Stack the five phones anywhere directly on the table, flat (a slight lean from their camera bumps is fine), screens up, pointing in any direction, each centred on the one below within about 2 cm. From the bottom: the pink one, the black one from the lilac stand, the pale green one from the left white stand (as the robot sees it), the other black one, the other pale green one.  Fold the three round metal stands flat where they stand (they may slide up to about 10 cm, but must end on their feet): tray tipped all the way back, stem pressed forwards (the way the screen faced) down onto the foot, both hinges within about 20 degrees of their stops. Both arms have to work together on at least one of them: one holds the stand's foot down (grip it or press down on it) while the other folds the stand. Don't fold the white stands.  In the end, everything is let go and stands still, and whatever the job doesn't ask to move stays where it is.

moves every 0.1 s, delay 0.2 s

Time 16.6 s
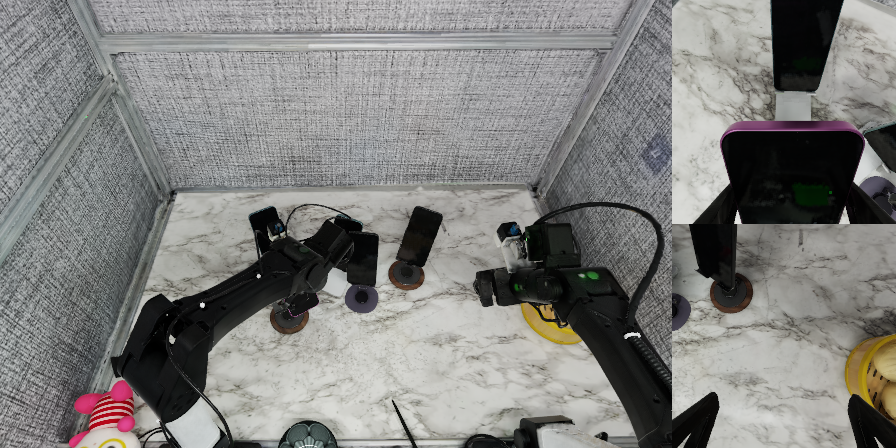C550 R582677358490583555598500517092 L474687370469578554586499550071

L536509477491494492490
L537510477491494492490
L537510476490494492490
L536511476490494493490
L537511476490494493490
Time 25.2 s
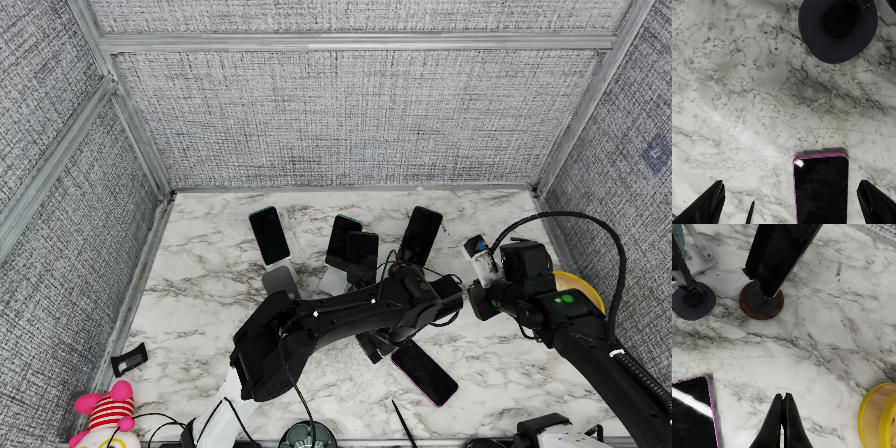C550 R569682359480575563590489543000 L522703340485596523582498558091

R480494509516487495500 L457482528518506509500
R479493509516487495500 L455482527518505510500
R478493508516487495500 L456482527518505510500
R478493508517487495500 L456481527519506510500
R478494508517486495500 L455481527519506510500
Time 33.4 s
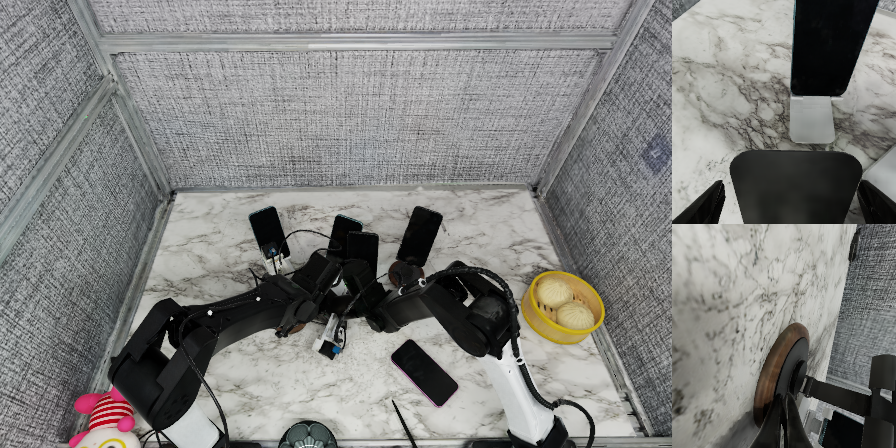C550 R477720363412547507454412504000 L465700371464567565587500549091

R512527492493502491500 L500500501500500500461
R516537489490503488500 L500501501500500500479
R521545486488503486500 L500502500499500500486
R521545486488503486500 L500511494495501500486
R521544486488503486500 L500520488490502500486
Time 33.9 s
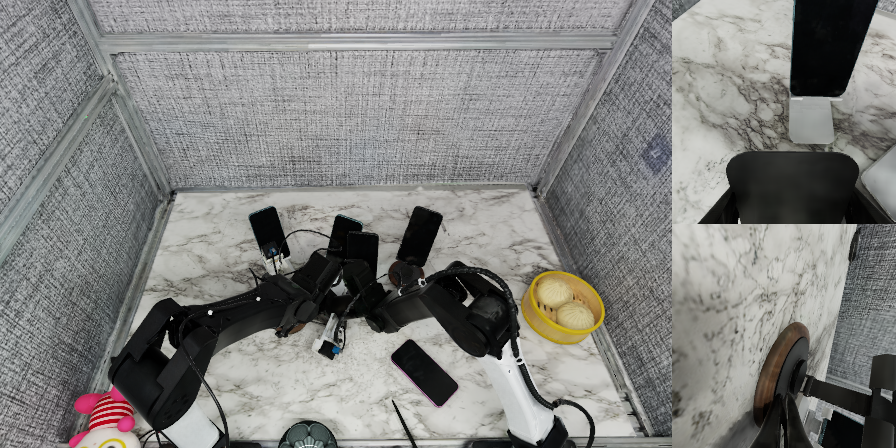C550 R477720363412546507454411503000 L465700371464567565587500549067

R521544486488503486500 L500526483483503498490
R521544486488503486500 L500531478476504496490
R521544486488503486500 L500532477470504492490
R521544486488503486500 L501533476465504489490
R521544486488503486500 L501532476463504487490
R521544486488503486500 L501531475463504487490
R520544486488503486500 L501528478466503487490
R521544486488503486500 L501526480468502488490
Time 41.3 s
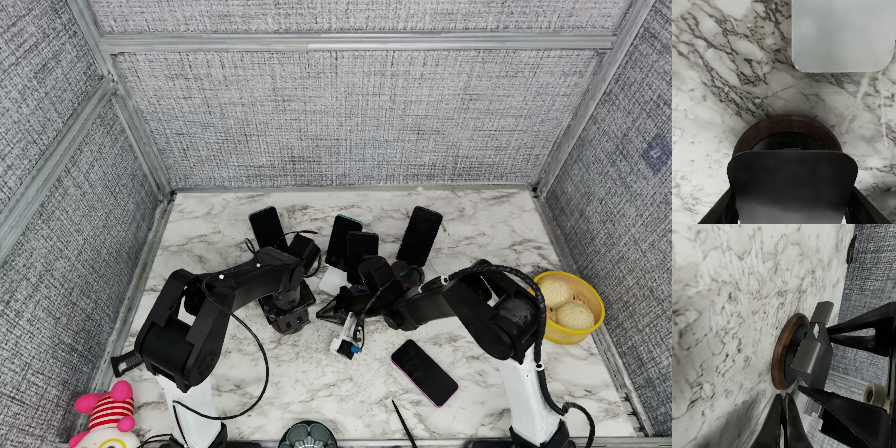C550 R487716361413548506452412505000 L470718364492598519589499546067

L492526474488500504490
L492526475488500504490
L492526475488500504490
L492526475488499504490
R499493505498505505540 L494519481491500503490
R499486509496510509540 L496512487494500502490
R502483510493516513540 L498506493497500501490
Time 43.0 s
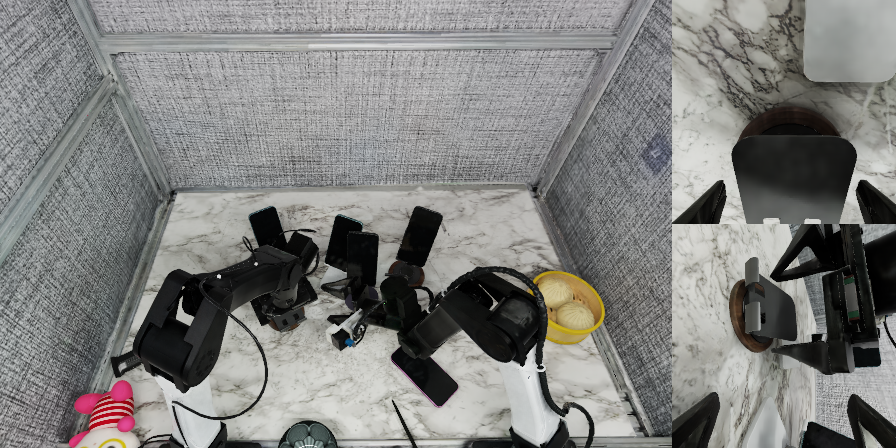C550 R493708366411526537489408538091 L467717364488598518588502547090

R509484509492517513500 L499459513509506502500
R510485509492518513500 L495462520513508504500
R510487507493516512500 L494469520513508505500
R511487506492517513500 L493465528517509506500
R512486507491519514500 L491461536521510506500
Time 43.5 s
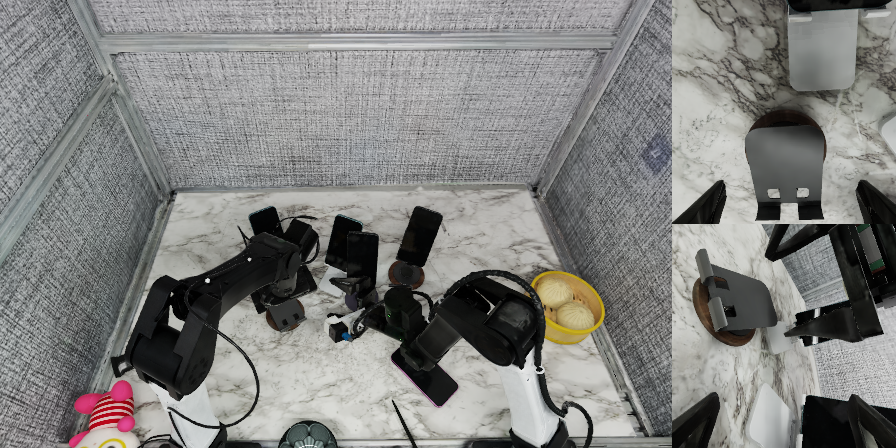C550 R495705367417520552509413548091 L467706367487596524591502541090

R511487506493516511500 L493465531518508504500
R511486507492517512500 L491463534520508504500
R513486508491519514500 L491462536521510506500
R515486507490522515500 L488459540524511507500
R516487506489523516500 L487457541525511508500
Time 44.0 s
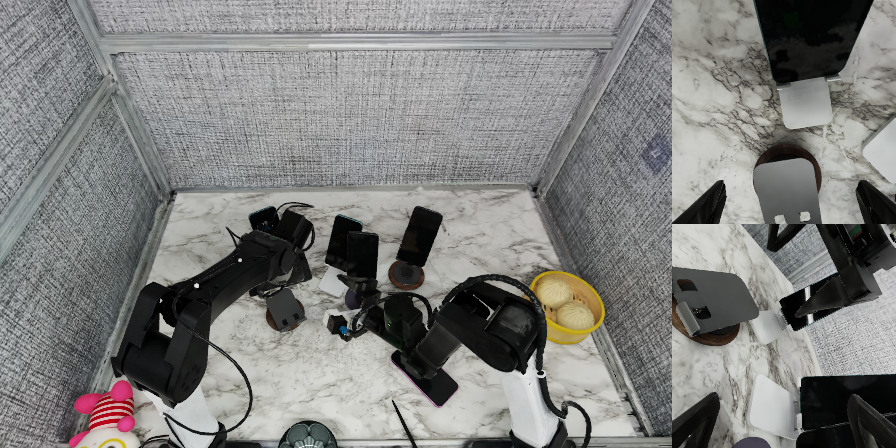C550 R498703368425517564526419553091 L464699377484590541595502531090

R517487507489524516500 L486460537524511508500
R519488508489524516500 L487462535523511507500
R520491508488525515500 L488468527519508506500
R521494507487525514500 L490471522516506504500
R520496506487524514500 L495475515513504502500
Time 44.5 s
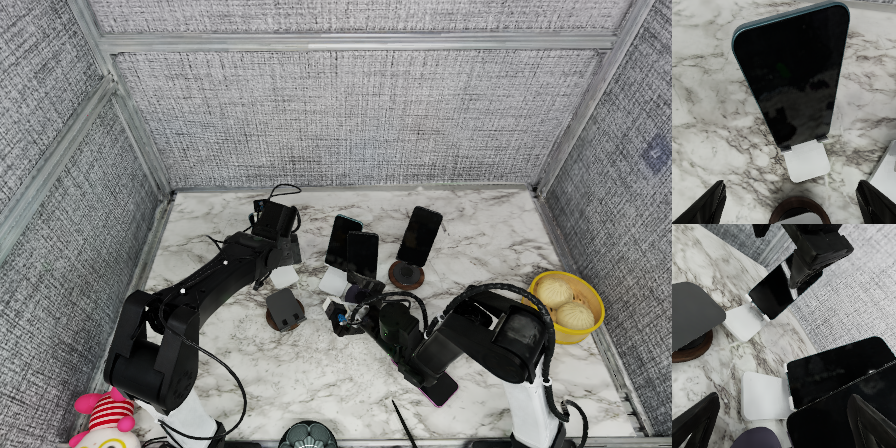C550 R500698369439513578551432552091 L458691390483576562598505520090

R520496506487524514500 L497479510510503501500
R519495507487525514500 L499482506508502500500
R518493507488525515500 L500483504507501499500
R517491507488525515500 L500484503506500498500
R518492506488525515500 L500484502506500498500
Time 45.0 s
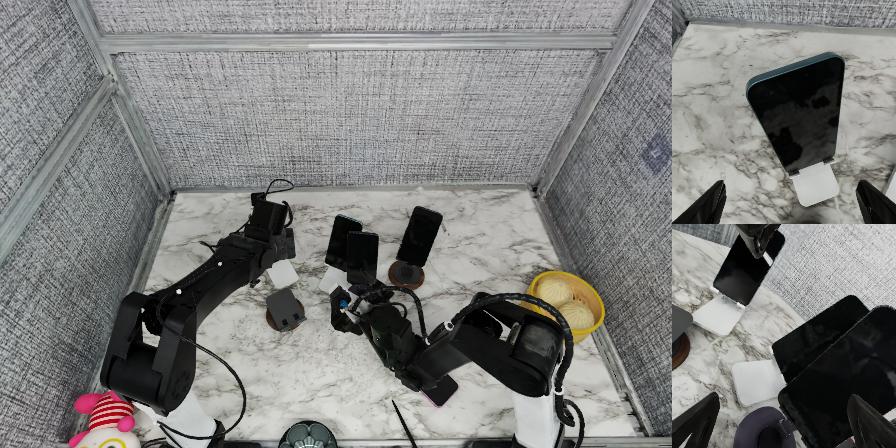C550 R505696370457518589572448545091 L455688394483571569598508516090

R519494505488525514500 L500484502506500498500
R519494503489525513500 L500486502505500498500
R520495502489525513500 L500491502503500499500
R520495501489525513500 L501498501
R521494501489524513500
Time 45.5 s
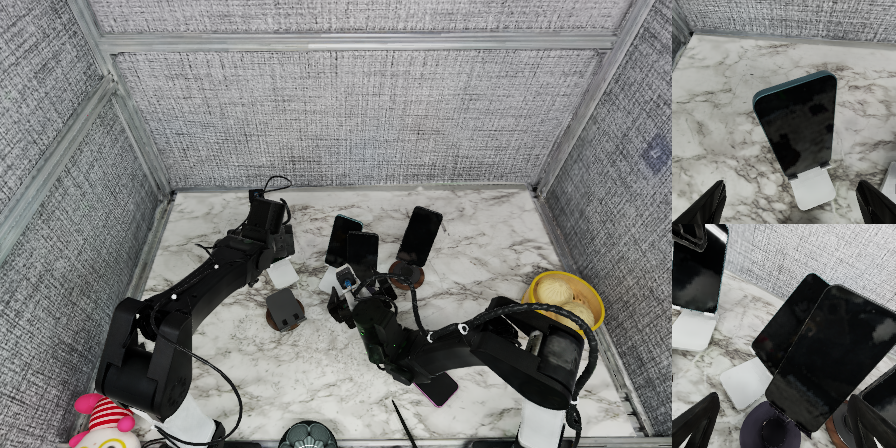C550 R509692372477524594590467530091 L455684395484568572599506516090

R521493500489524512500
R519492500490523512500
R517492499491521510500
R516495498494517507500
R514496498496513504500
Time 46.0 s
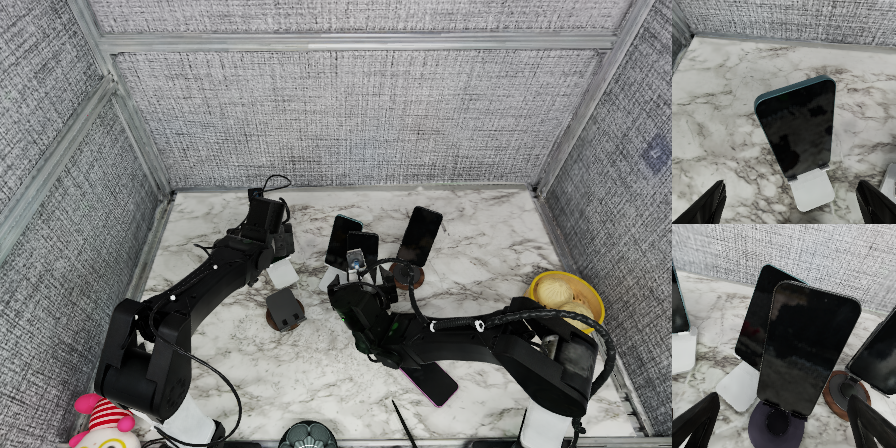C550 R512688373495535594599486510091 L455684395484567573599506516090

R511495498499510503500
R507490500500509503500
R505487502501508504500
R503486503502507503500
R504488502502506502500
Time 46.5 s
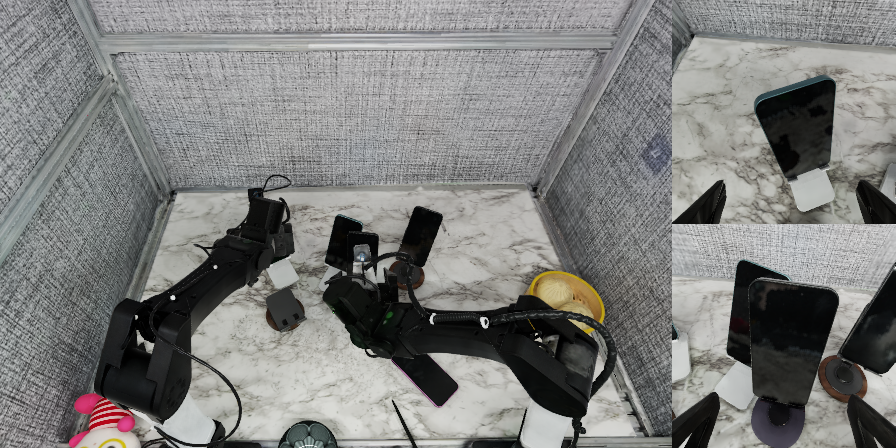C550 R513687373502540591600493500091 L455684395484567573599506516090

R505491501502505500500
R506493501503505500500
R505493501503505500500
R505493501503505500500
R505493501503504499500
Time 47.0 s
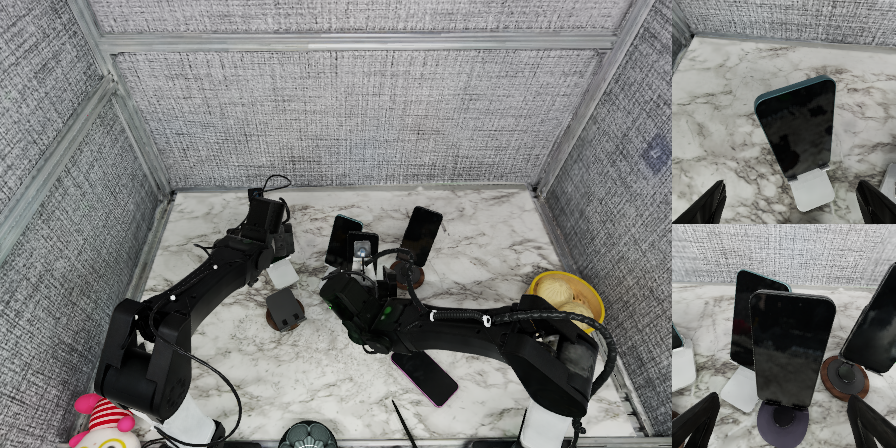C550 R513685373503541591600496498091 L455684395484567573599506516090

R505493501503504499500
R504494501503503499500
R502495501502503500500
R501497500
hold
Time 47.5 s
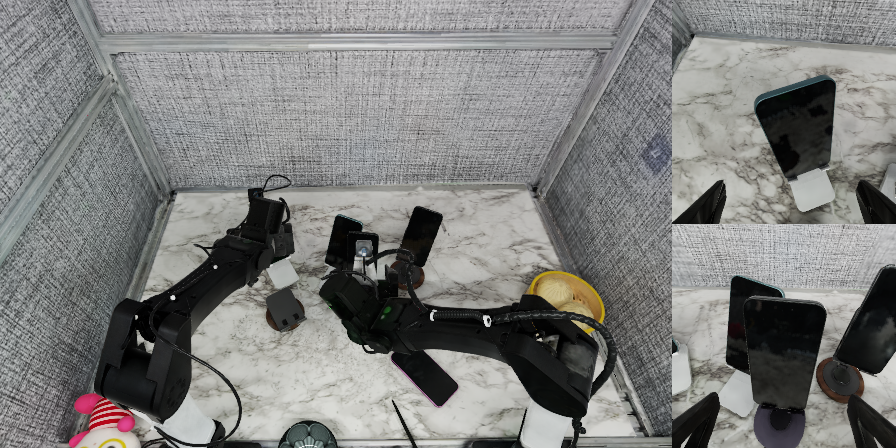C550 R514684373506539592600496495091 L455684395484567572599506516090

hold
R500503500
R500503500
R500502500
R500502500
R500502500
R500502500
R500502500
R500502500
R500502500
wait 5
R498502507501501500500
R495502513503503500500
R495505521504503500500
R496505526504503500500
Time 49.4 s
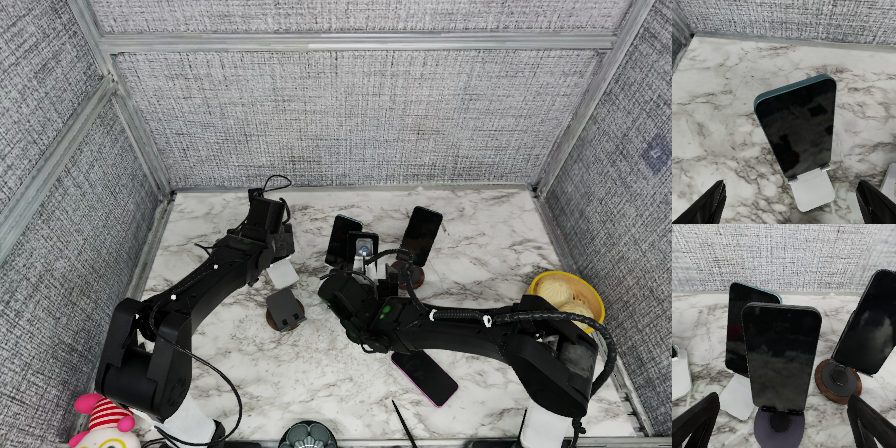C550 R514683374507538592600496494091 L455684395484567572599506516090

R501503527503503500500
R500499524503502501500
R497497517503501501500
R497499513
R497501512
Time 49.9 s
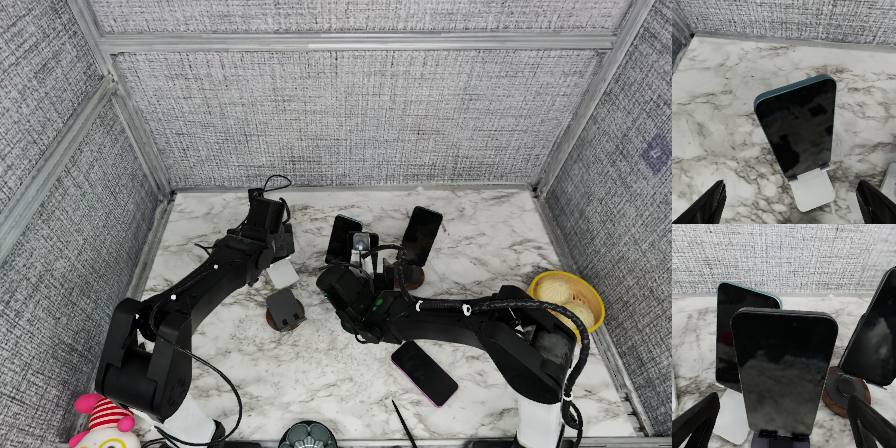C550 R514687381511536593599496490091 L455684395484567572599506516090

R499502513
R500502514
R500502514500500500500
R499502514
R498501511
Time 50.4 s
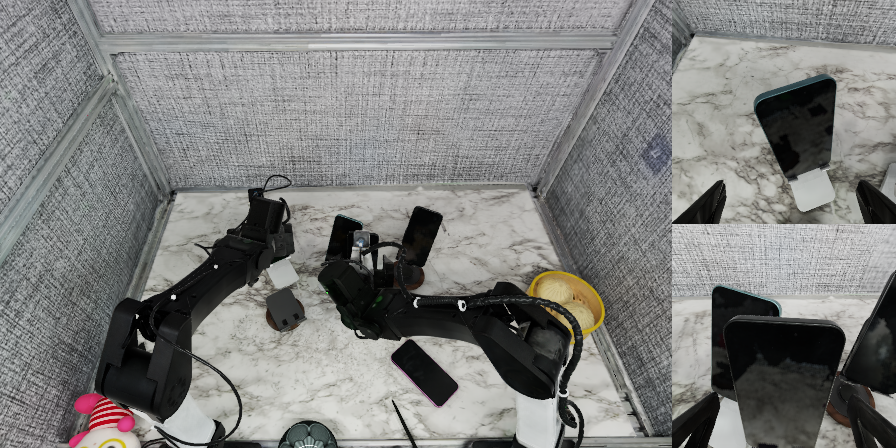C550 R514688384511536593599496490091 L455684395484567572599506516090

R498501508
R497500506
R497499506
R497499505
R497499506
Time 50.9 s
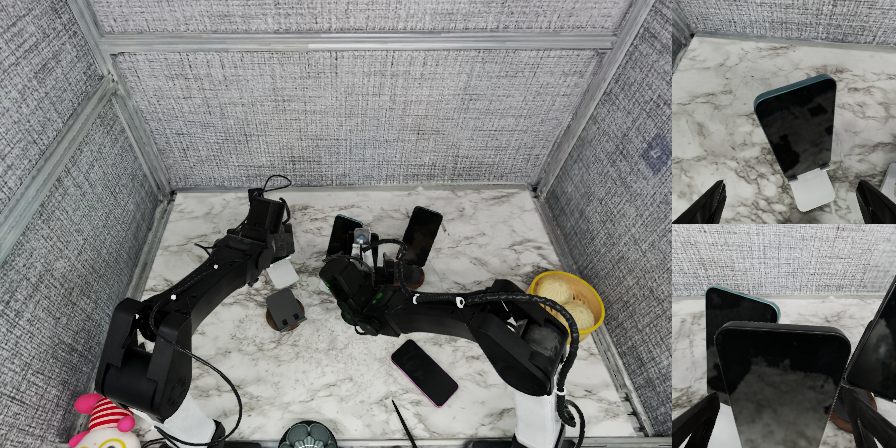C550 R515689385512536592599496489091 L455684395484567572599506516090

R498499505
R499499503
hold
hold
hold
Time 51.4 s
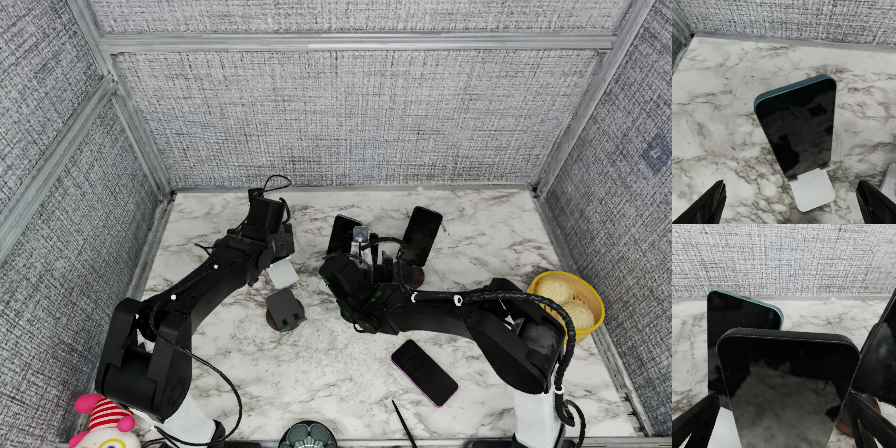C550 R514689387511536593599496490091 L455684395484567572599506516090

R500500500500500500465
R501499500500500500465
R501498500500500500481
R501496501500501500486
R501489503501501501486
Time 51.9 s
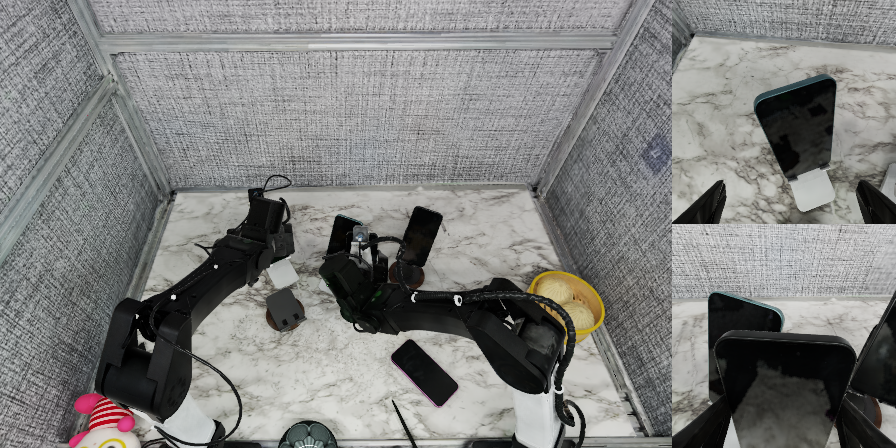C550 R514688387511536593599496490071 L455684395484567572599506516090

R502482504501501501486
R504474506
R505468506500502500490
R510466500498504502490
R513466494495506504490
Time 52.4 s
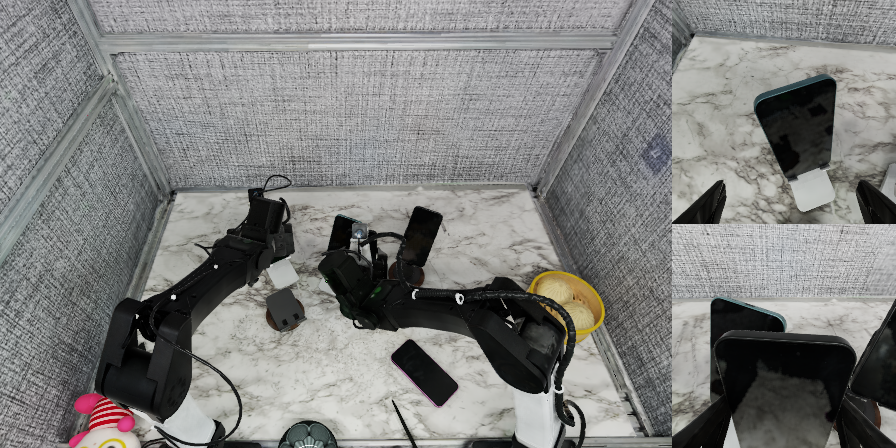C550 R514687388511537592599495490071 L455684395484567572599506516090

R521476481490509508490
R528483471487512511490
R532491463484514513490
R533497459482515513490
R530500458481514514490
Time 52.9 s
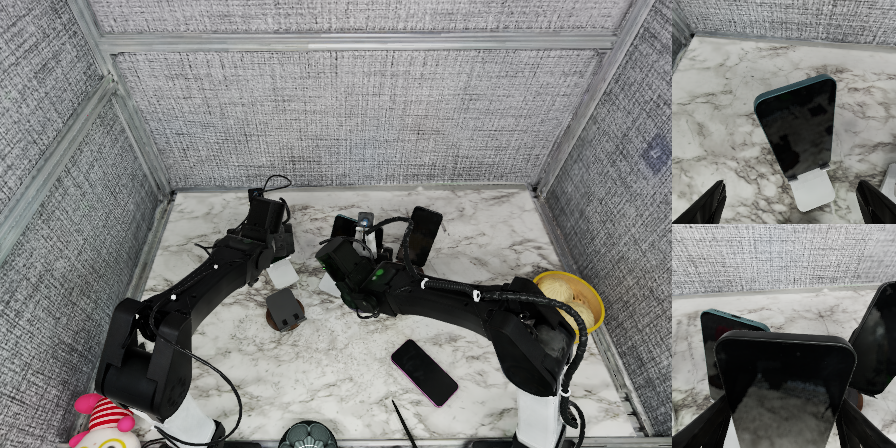C550 R517682385516548586599497484071 L455684395484567572599506516090

R528502457481514514490
R527504457481514514490
R526506458481514514490
R526510459481514514490
R527514459481514514490
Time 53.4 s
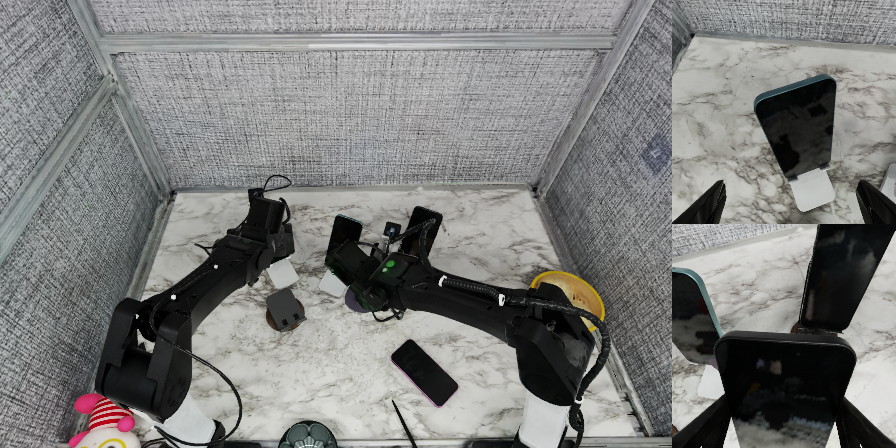C550 R526686372519570569595505468071 L455684395484567572599506516090

R530521458480514512490
R531525456479513511490
R523517466484510507490
R522516466484510508490
R522516465484510509490
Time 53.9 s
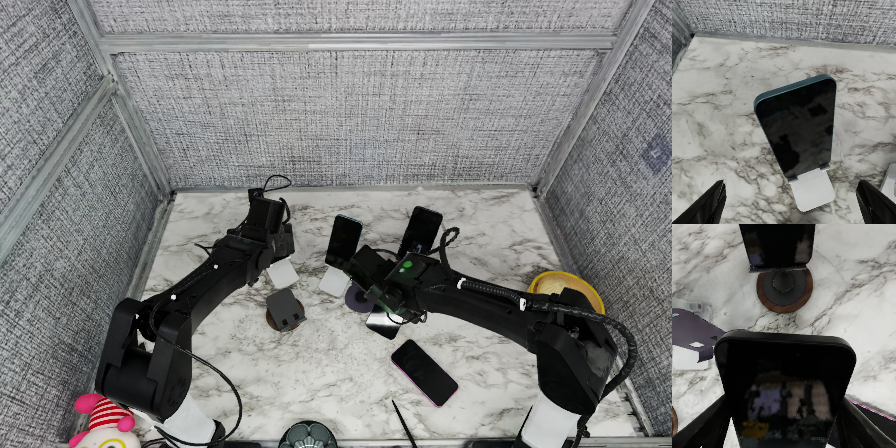C550 R533694359515587547587510453071 L455684395484567572599506516090

R521512470487509507490
R522514468485509507490
R521516466484509508490
R519513469487508506490
R521515467485508506490
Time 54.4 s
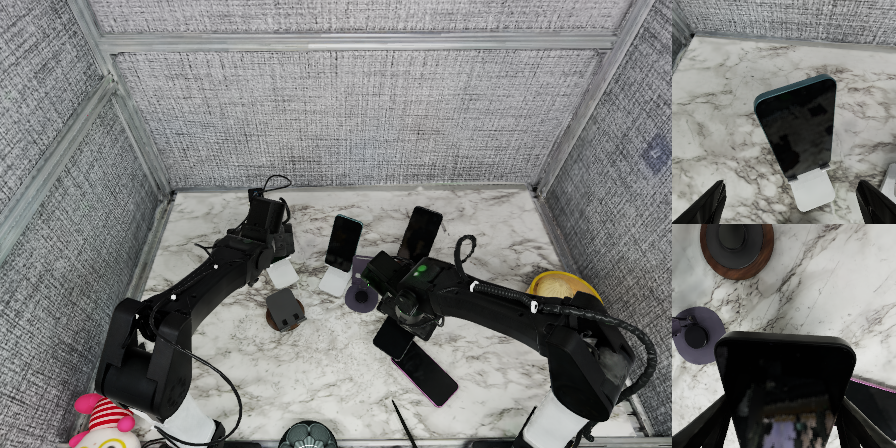C550 R538701350510595530581510442071 L455684395484567572599506516090

R520516466484509508490
R519513470487508506490
R519514471487507505490
R515512474489506505490
R517513475489506505490
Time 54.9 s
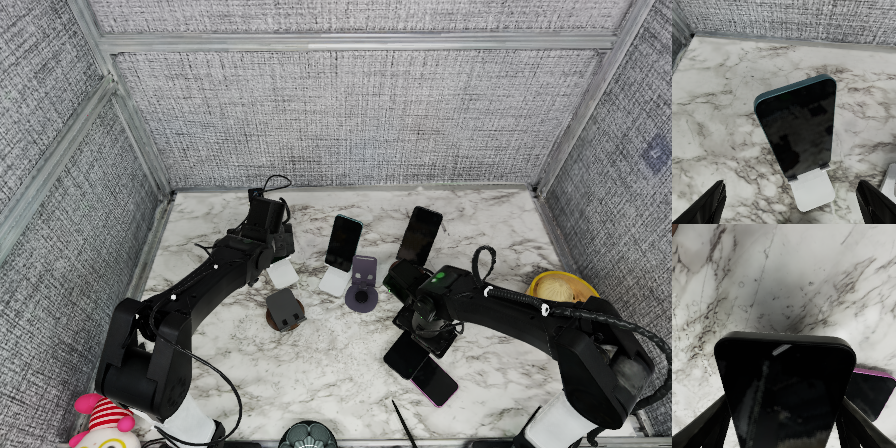C550 R545709342504599513574506433071 L455684395484567572599506516090

R514508479492505503490
R511507483494504502490
R509507485496502500490
R511508485496503499490
R512507485496503498490
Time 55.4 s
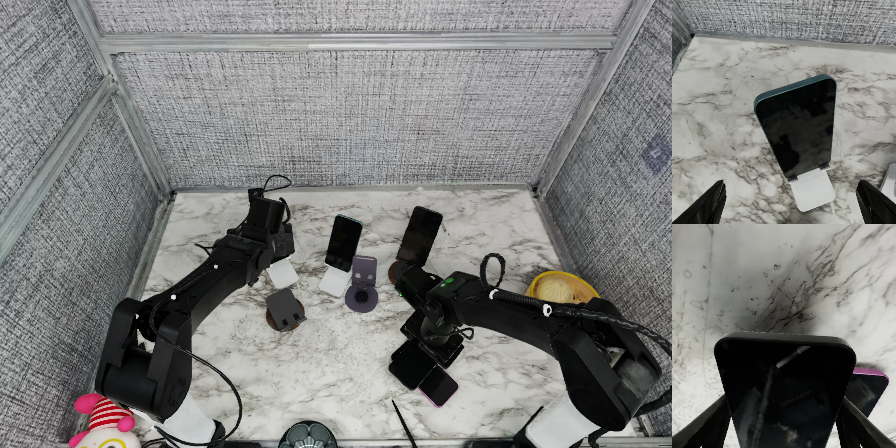C550 R548714337499600504570503429071 L455684395484567572599506516090

R512507486496503498490
R512505487496503498490
R512506486496502498490
R512508486495502497490
R512508485495502497490
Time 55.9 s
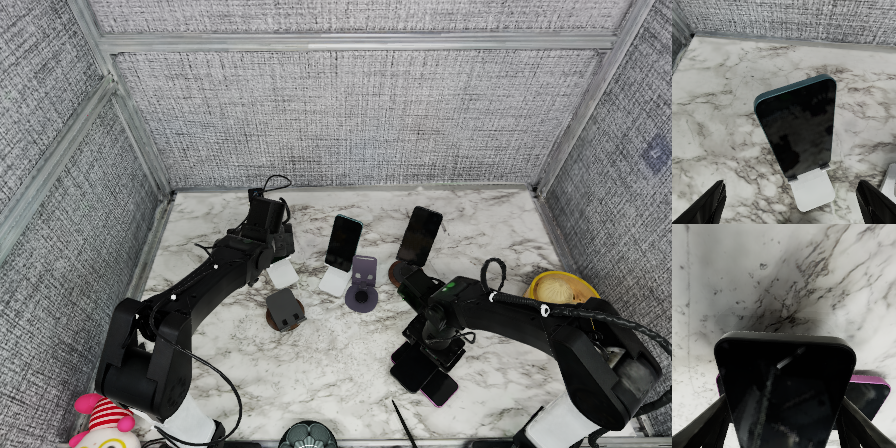C550 R549716336499600503570503428071 L455684395484567572599506516090

R511506486495501497490
R511505486495501497490
R510504486495501497490
R510504486495501496490
R511504485495501496490
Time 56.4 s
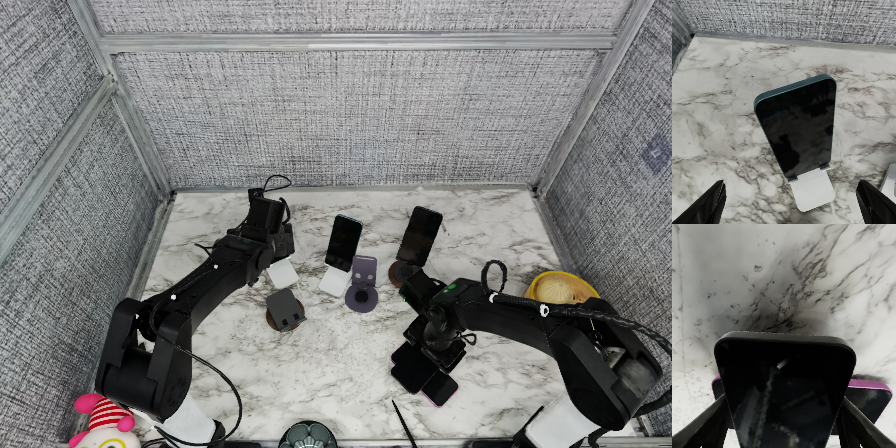C550 R549718336498600503569503428071 L455684395484567572599506516090

R510503487495501497490
R508501489496501497490
R504499494
R502498497
hold
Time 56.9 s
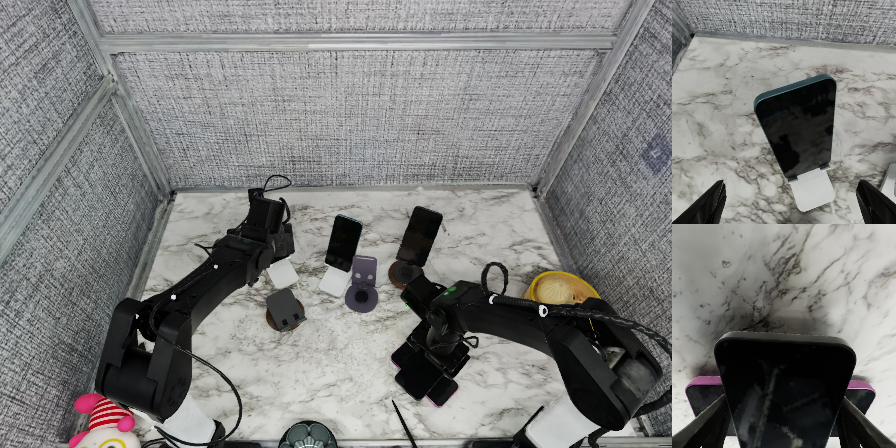C550 R552719333501600499569498428071 L455684395484567572599506516090

hold
R499499501
R499499501
R499499501
R499499501
R499499501
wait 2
